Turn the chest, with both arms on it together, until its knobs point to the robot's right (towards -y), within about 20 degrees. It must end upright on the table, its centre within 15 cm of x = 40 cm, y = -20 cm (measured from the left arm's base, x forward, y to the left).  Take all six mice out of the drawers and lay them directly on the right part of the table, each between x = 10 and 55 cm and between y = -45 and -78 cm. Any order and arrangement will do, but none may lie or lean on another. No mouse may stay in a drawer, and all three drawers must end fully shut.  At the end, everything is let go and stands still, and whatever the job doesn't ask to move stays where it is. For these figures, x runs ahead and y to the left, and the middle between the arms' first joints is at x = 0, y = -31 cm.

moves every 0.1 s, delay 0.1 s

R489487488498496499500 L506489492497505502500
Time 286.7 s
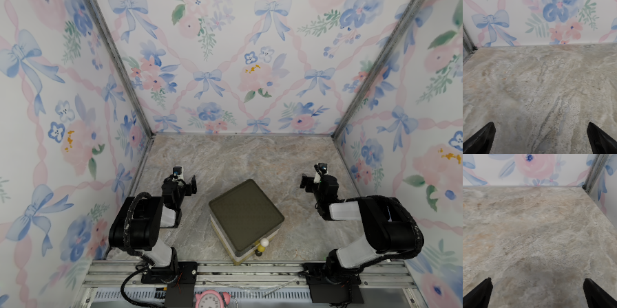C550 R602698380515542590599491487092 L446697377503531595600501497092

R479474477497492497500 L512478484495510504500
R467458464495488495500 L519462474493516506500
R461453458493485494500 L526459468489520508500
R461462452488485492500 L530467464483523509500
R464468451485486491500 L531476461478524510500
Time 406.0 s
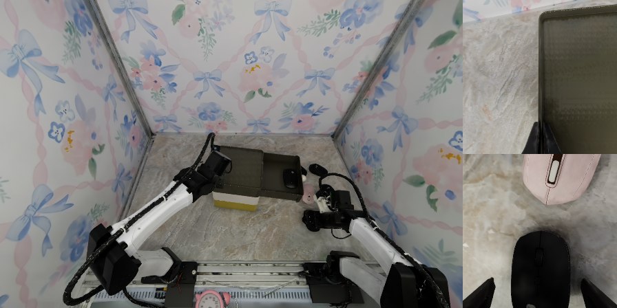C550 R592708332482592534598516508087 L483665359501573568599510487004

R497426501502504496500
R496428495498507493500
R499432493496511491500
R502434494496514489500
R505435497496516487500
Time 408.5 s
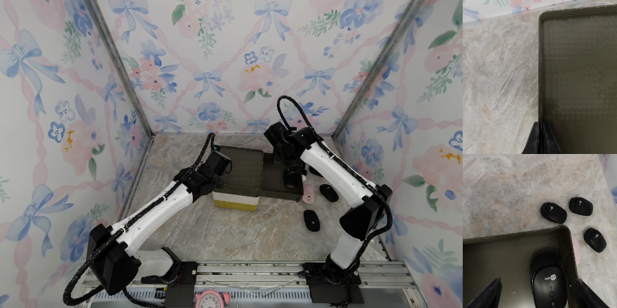C550 R561658372529584546595482474074 L483665359501573568599510487004

hold
hold
hold
R501510500
R503521501499500499500
R506529501499500497500
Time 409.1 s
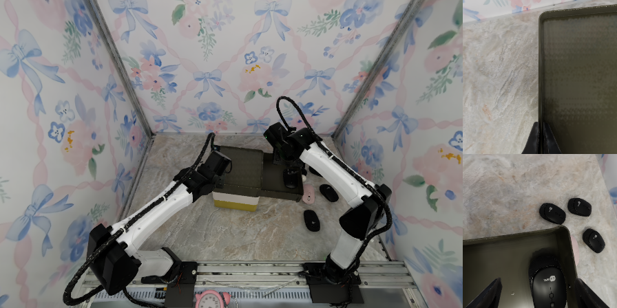C550 R561661372530584545595480475074 L483665359501573568599510487004

R508528502500500497500
R514520503501500494500
R519513502501500491500
R519510502502499493500
R517512502502499496500
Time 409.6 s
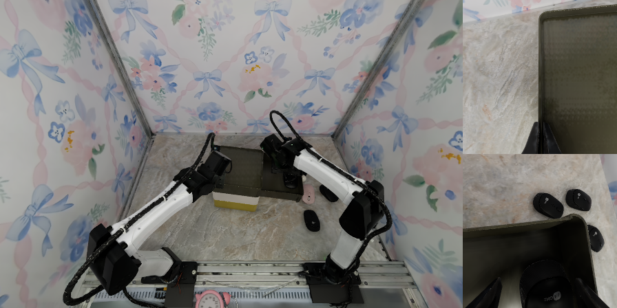C550 R565673371538582542592469476074 L483665359501573568599510487004

R512513502502499500500
R509510502503500502500
R507511501503501505500
R505513500502501508500
R497510500501501510500
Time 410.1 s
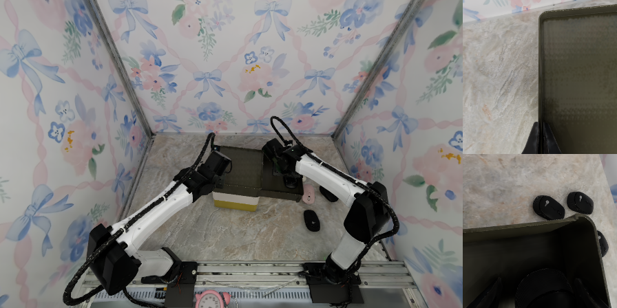C550 R565676372535581547593475475073 L483665359501573568599510487004

R489507501500500512500
R489507499499500510500
R488506493496497509500
R489505487493494509500
R490504484491492508500
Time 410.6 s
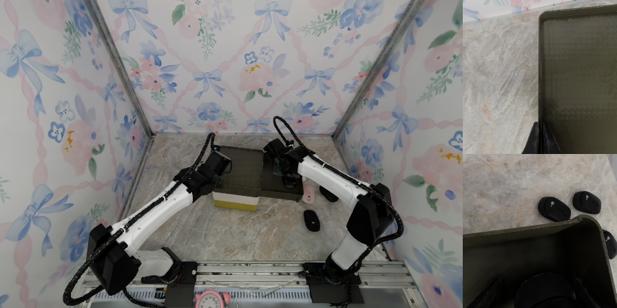C550 R564676372531582548594480474073 L483665359501573568599510487004

R492503484492493508500
R494503484492493506500
R496502483492493505500
R496501482492493504500
R496501481492492504500
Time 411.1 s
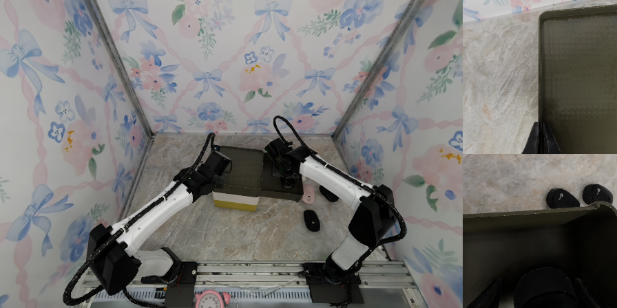C550 R561677370524586544597484480073 L483665359501573568599510487004

R496500481492492504500
R497500483493493504500
R497500486495495503500
R498500489496496503500
R498499490497496503500
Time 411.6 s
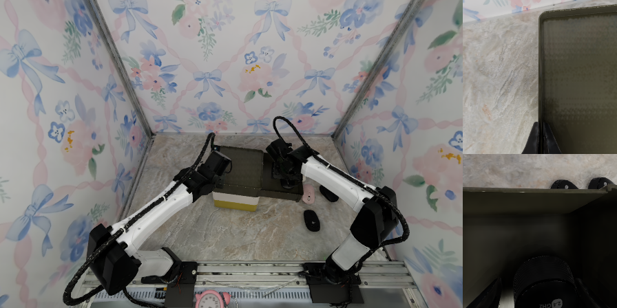C550 R561677367521589541598484485073 L483665359501573568599510487004

R498499490497496503500
R499500491497497503500
R499499493498498502500
R499499497
hold
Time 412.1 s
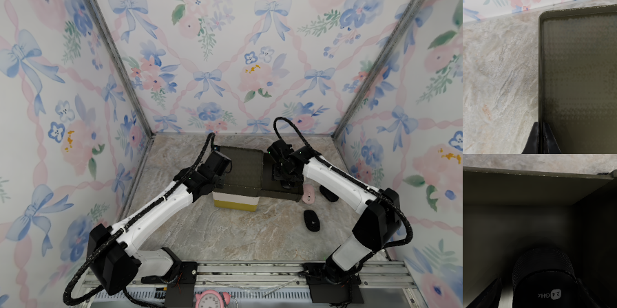C550 R561677365518590539598486488073 L483665359501573568599510487004

hold
hold
hold
R500499501501500500495
R500499501501500500495
R500500501501500500491
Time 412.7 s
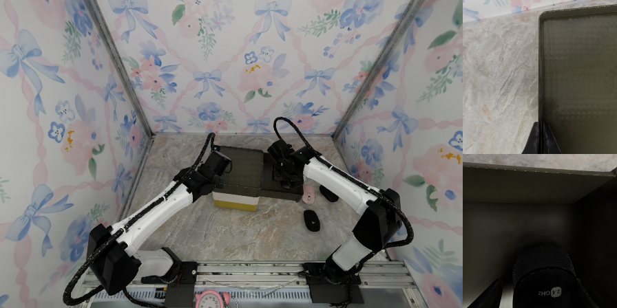C550 R560677364518590539598486488070 L483665359501573568599510487004

R500500501501500500491
R500500501501500500491
R499499502501500500491
R499499502501500500491
R499499502501500500495
